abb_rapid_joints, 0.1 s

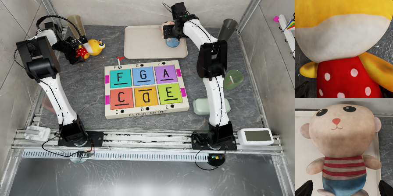R joints 18 141 128 -42 8 10, 597 -141 96, 57 4 -82, 8 -100 0, 91. L joints 19 126 95 -41 24 80, 483 402 43, 39 -30 -87, -86 -47 -22, 92. Camera -197 -1 840, 45 1 -89, 2 -100 1
T_ROB_R: MoveAbsJ [17.7,141.0,127.9,-42.1,7.5,10.3], vmax, fine, tool0;
T_ROB_R: g_MoveTo 91.4;
T_ROB_L: MoveAbsJ [19.1,126.4,94.8,-40.7,23.8,80.1], vmax, fine, tool0;
T_ROB_L: g_MoveTo 92.2;

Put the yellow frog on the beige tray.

T_ROB_R: g_MoveTo 92.2;
T_ROB_L: MoveAbsJ [18.6,126.3,92.8,-38.7,22.2,78.8], vmax, fine, tool0;
